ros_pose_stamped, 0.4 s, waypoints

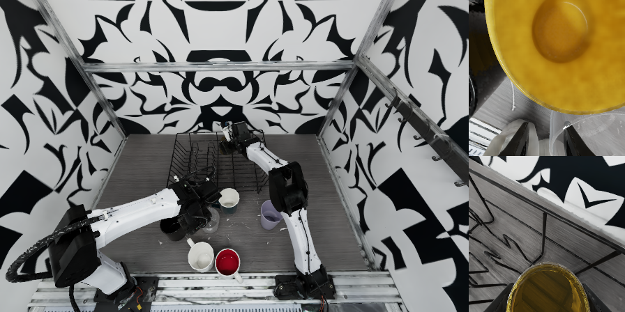R 588 -25 100, 62 45 -64, 60 -80 1, 67. L 188 72 82, 0 0 -100, 64 -76 1, 34. Camera -52 -56 802, 62 -1 -78, -1 -100 1
right_pose: {position: {x: 0.5880, y: -0.0255, z: 0.1002}, orientation: {x: -0.859, y: -0.287, z: -0.403, w: 0.128}}
right_gripper: {position: 0.0666}
left_pose: {position: {x: 0.1877, y: 0.0716, z: 0.0824}, orientation: {x: 0.939, y: 0.343, z: 0.002, w: 0.003}}
left_gripper: {position: 0.0341}

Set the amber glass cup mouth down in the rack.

right_pose: {position: {x: 0.5868, y: -0.0246, z: 0.0823}, orientation: {x: -0.859, y: -0.286, z: -0.403, w: 0.131}}
right_gripper: {position: 0.0431}
left_pose: {position: {x: 0.1905, y: 0.0679, z: 0.0740}, orientation: {x: 0.939, y: 0.343, z: 0.004, w: 0.014}}
left_gripper: {position: 0.0337}
